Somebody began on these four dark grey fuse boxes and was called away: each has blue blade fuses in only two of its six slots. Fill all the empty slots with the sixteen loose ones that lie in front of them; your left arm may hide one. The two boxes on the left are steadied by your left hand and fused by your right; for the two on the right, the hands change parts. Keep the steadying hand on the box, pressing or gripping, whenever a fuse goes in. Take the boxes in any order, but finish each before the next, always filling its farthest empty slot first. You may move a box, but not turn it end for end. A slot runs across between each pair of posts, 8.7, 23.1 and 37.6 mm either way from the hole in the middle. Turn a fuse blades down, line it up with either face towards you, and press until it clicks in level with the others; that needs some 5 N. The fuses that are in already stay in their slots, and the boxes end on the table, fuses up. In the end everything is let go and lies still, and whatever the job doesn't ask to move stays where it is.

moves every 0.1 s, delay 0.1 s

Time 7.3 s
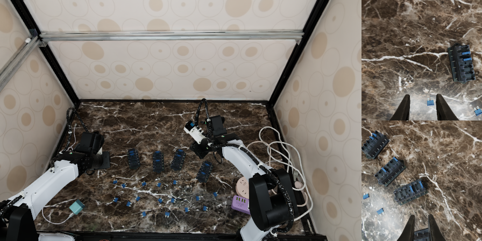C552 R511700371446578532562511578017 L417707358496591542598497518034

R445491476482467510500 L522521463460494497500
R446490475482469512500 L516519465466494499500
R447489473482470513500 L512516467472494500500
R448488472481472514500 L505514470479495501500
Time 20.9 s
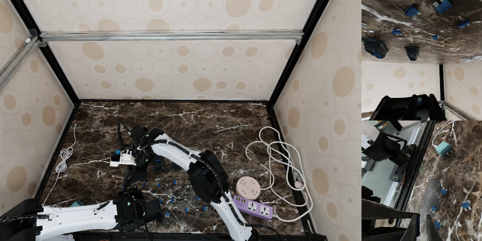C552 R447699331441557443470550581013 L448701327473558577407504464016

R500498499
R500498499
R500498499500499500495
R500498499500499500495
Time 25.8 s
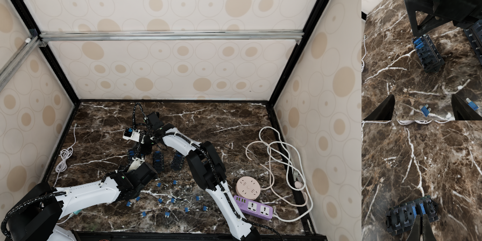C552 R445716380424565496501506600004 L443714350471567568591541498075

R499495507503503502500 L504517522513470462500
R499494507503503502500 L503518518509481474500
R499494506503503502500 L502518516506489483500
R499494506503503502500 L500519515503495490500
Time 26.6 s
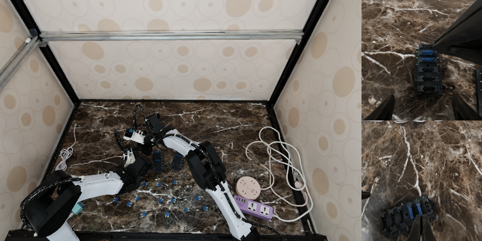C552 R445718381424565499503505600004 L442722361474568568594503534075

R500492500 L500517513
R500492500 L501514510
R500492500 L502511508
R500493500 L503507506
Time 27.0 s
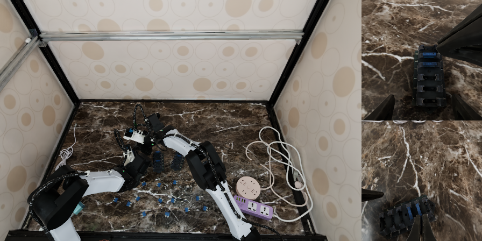C552 R445718381423564500504505600004 L441726364474569568594502534075

R500495499 L503506504
R500498499 L502505503
L502505502
R500502499 L501506502
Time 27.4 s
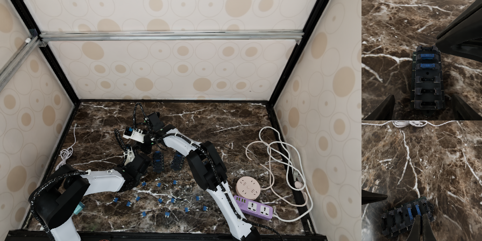C552 R444715381423564501504503600004 L441727365475568568594501533075

R500502499 L501506502
R500502499 L501505501
R501502499 L500504500
R501502499 L500502499
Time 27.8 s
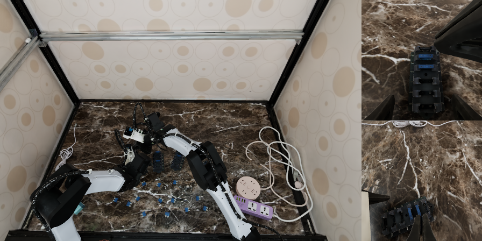C552 R444715381423564501504503600004 L442728365476569569595500532075

R500502499
R500502499
R500502499
R501502500
R501502500 L500501499500499501494
R501502499 L499501499500499501494
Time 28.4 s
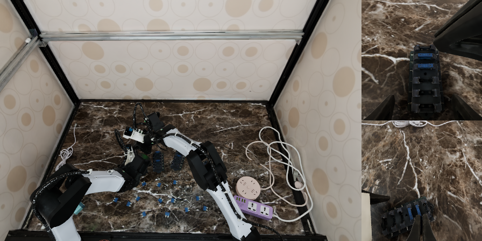C552 R444715381423564501504504600004 L442728365477569569595500532074

R500502499 L499500500500499501489
R500502499 L500499500501499500489
R500502499 L500499500501499500489
R501502500 L500499500501499500489
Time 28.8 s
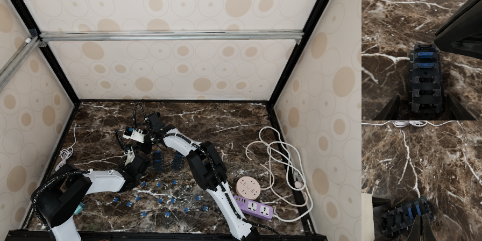C552 R444715381423564500504504600004 L442728365476569569595501532060

R501502500 L499497499501502500489
R501502499 L499495497501504500489
R500502499 L499493494501510500489
L501490492501516500489
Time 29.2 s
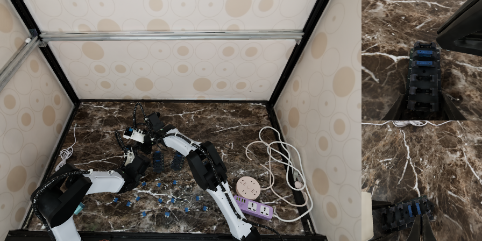C552 R445716381423564500504504600004 L441729364477569569595501531047

L502491490500520499489
L505491492501523498494
L509492495501523498494
L511494496501523497494
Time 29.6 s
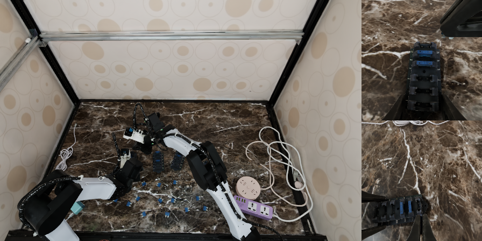C552 R445716381423564500504504600004 L438729360486569571599503517046

L512496498501518497504
L512498499501514497500
L511497500501510498500
L510497500501508498500
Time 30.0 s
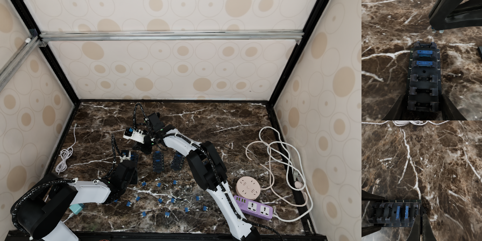C552 R445716381423564500504504600004 L439729359496569572600502504046

L507497500501506498500
L506497500501505498500
L506497500500504498500
L506497500500504498500
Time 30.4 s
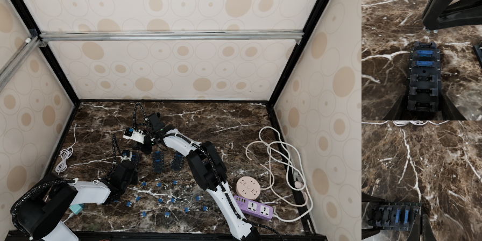C552 R445716381423564500504504600004 L440729359498569572600502501046

L505497500500503498500
L503497500
L501497500
L500497500
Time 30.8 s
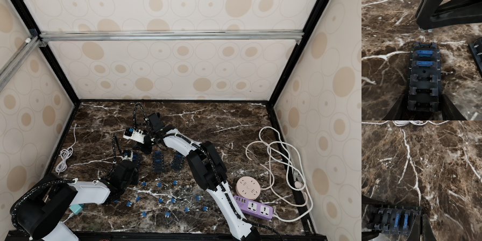C552 R445716381423564500504504600004 L441729359501570572600501498046

L500498501
L500498502
L499498502
L499498502
L499498502
L500498502
L500498502
L500498501
L500498502
R500500499501501500500 L500498502
R499501497501502501500 L500498502
R499501495501504501500 L500498501
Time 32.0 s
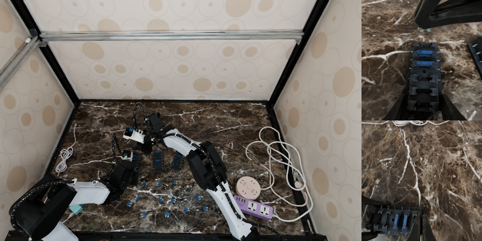C552 R445716381423564500504504600004 L441729359502570572600500497046

R500499495502505501500 L500498501
R497491496504506502500 L500498501
R496486497505505502500 L500498501
R496487499504504502500 L500499501
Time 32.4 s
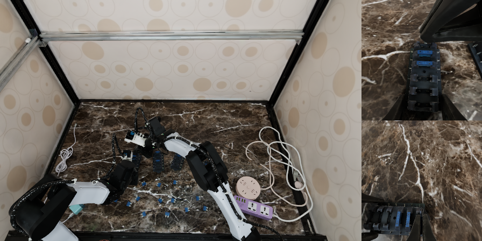C552 R446720379423564503507505600004 L441729359501570572600500498046

R496488498503503502500 L501499501
R496489498502502501500
R497489498
R497489498
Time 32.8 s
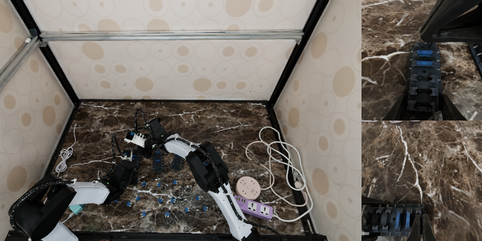C552 R445720379423564505510503599004 L441728359501569572600501498046

R497489498
R497490498
R498492498
R499495498
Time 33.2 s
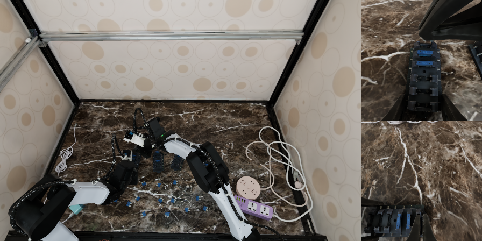C552 R445717379423564507511502599004 L441728359501569572600501498046

hold
R502504501
R503506502
R503505502
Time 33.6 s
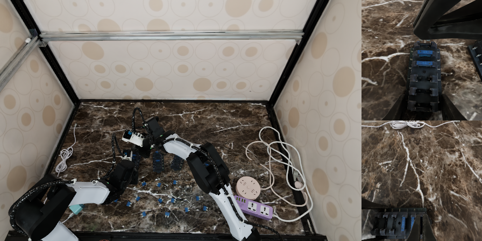C552 R444715378423563507510501599004 L441728359501569572600500498046

R502505501
R501505500
R500504500
R500503501
R500503501
R500503500
R500503501
R500503501
R500502502
R499502502
R499502503500499500500
R499502504
R499501504
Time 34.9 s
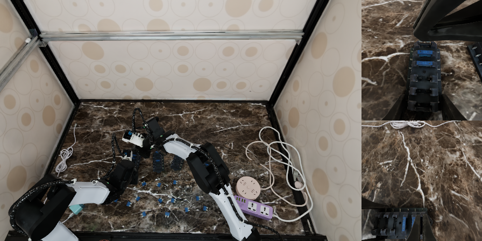C552 R444716378422563506510502600004 L441728359501569572600500498046

R499503504
R500506502
R500507502
R501507501
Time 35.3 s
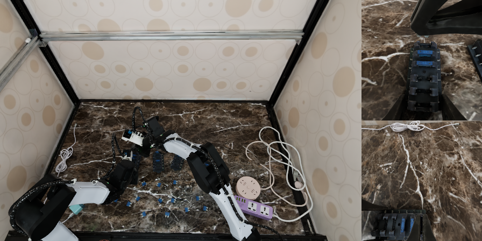C552 R443714378422562507509501600004 L441728359501569572600500498046

R501507501
R501506500
R501503500
hold
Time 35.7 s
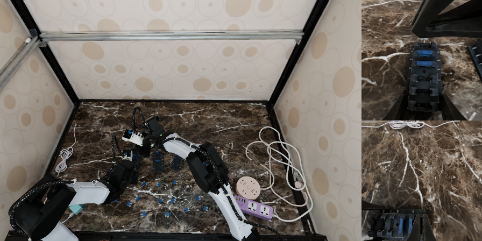C552 R444716379422563506509502600004 L441728359501569572600500498046

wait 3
R501504499
R502510498499500499500
R502515497498500499500
R502520497497500498500
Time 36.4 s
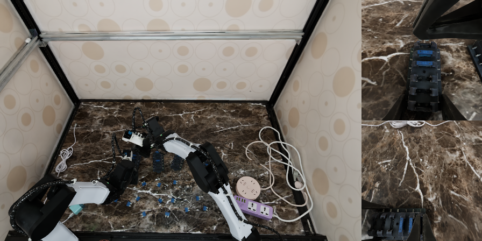C552 R444717379423563506509502600004 L441728359501569572600500498046

R505528494495501495500
R509533492494501493500
R510530492494502493500
R512529493494502492500
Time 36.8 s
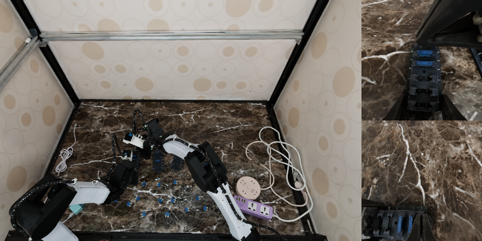C552 R444721378424565504509504600004 L441729359501570572600500498046

R506514497498501497500 L500497501
R500500500501500501500 L500497501
L499497501
L499497502
L500498501
L500498501
L500498501
R501502499 L499498501
